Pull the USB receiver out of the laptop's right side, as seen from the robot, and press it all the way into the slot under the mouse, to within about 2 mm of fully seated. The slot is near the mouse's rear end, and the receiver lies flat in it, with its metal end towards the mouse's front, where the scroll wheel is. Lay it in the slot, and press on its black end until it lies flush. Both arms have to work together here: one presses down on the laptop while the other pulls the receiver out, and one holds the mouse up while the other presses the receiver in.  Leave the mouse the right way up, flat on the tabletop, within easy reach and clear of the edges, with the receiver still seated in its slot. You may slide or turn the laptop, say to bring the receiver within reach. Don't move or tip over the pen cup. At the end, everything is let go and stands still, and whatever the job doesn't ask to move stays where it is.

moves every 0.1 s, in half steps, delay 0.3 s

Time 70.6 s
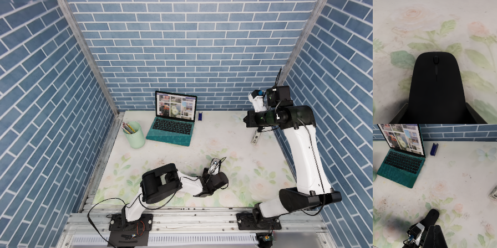C549 R565633371470574560595521522000 L541721353530556577594496466057

L479516502500494508490
L483514501500496508490
L486512501499496507490
L490512499497498506490
L490510499
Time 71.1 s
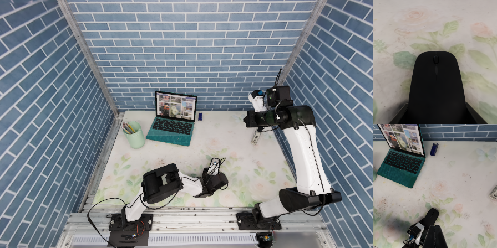C549 R565633371470574560595521522000 L540721354528554579595498468057

L491510498
L493510499
L493510499
L494510497
L494510497
L494510497
L494510497
L494508497
L494508497
L494508497
L494508497
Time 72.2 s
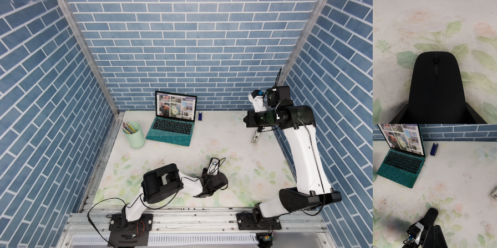C549 R565633371470574560595521522000 L539722354527554580595499469057

L496508499
L496508499
L499504499497500503514
L500498500497500503514
L500498500499500501528
L503498500499502499517
L506496500499504499509
L513496495499508499500
L513496495499508499500
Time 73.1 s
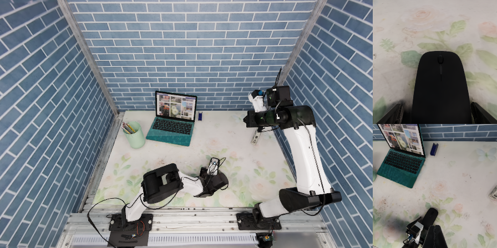C549 R565633371470574560595521522000 L538722354523554581596501472081

L511496497497508500500
L511488497499508499500
L513482495499508499500
L509462490499508499500
L508442483499508499500
L504422469500508500500
L505402459501508496500
L514398461505506488500
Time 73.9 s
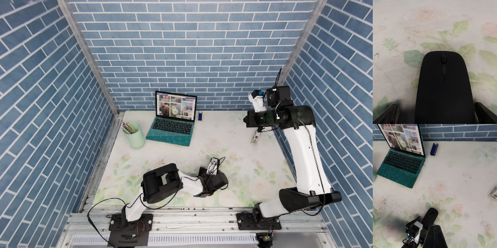C549 R565633371470574560595521522000 L537722354522555580596501473085

L526394466508506480500
L539400484512504473500
L542406498513502468500
L550408505514502464500
L553406508515502463500
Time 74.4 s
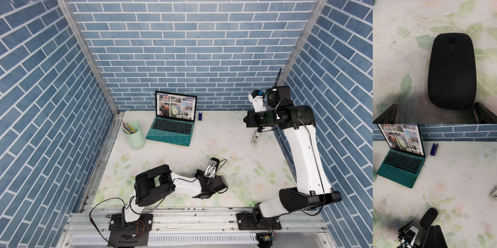C549 R565633371470574560595521522000 L530719347515564576594513470085

L556406508517502461500
L556406508517502461500
L554410509515502463500
L547426511514500467500
L536448511512500475500
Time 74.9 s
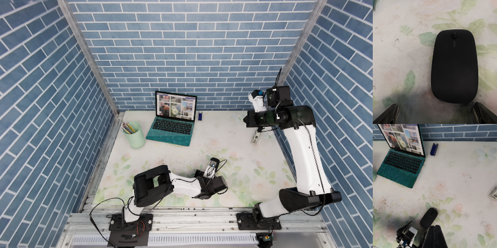C549 R565633371470574560595521522000 L529718346515564575594514470085

L529468510508500483500
L523478508507500487500
L517484505504500490500
L511490502
L506498500
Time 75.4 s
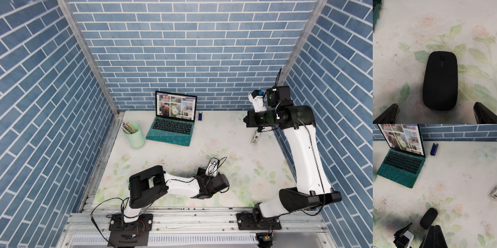C549 R565633371470574560595521522000 L534709347523558579595504470085

hold
hold
L499504499
L499504499
L497504500
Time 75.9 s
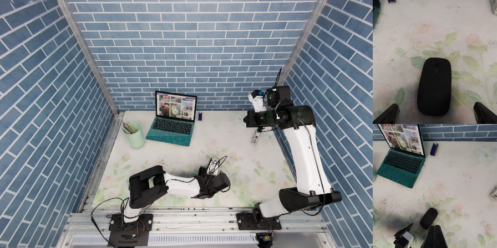C549 R565633371470574560595521522000 L536707348525555580595500470085

L499504499
L499504499
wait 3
R500500500500500500540 L497504500
R500500500500500500540
R500500500500500500540
R500500500500500500540
R500500500500500500534
R500502500500500500515
hold
hold
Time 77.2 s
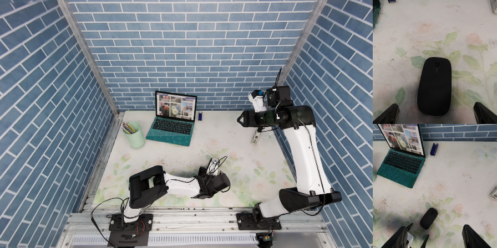C549 R565633371470574560595521522072 L536707347525555580595501470085

hold
hold
hold
hold
hold
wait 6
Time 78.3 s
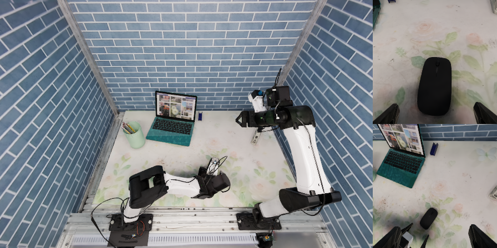C549 R565633371470575560595521522079 L536707347525555580595501470085

hold
hold
hold
hold
hold
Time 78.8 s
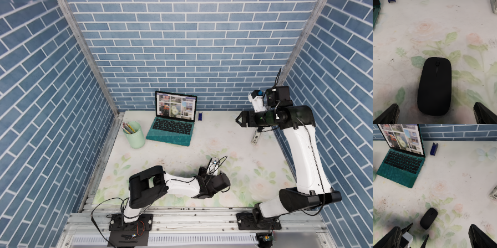C549 R565634371470575560595521522079 L536707347525555580595501470085

done
